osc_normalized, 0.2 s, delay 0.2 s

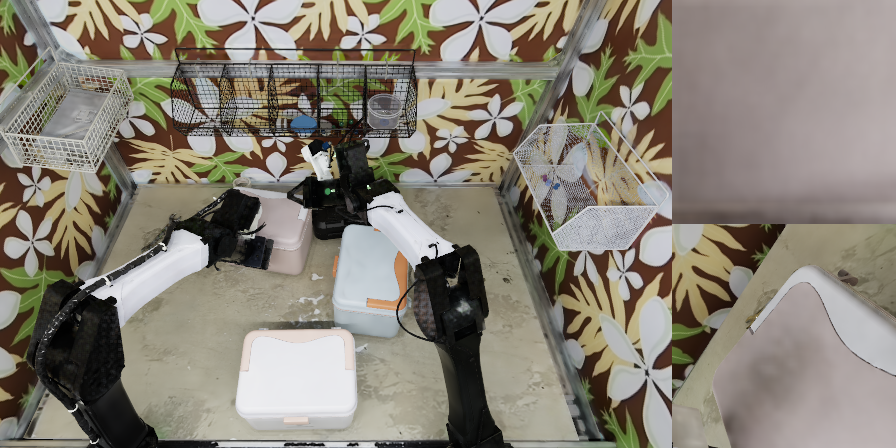R 501 43 222, 30 86 -41, 56 -51 -65, 0. L 408 135 126, 47 -9 -88, -19 -98 0, 71. Camera -106 -59 876, 63 0 -78, 0 -100 0

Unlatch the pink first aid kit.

[0.000, 0.000, 0.000, 0.000, 0.000, 0.000, 1.00, 0.011, -0.006, 0.000, 0.003, 0.002, 0.000, -0.46]
